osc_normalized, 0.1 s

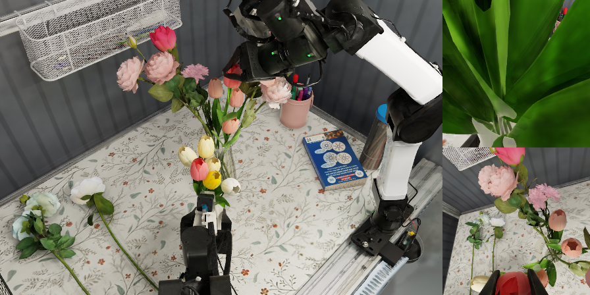R 331 -74 437, 77 21 -60, -4 -92 -38, 24. L 276 46 130, 64 -74 -22, -75 -66 0, 59. Camera -115 385 891, 50 -48 -72, -69 -72 0

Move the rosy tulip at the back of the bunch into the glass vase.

[0.042, 0.033, -0.080, -0.025, 0.025, -0.035, 0.58, 0.000, 0.000, 0.000, 0.000, 0.000, 0.000, -0.19]
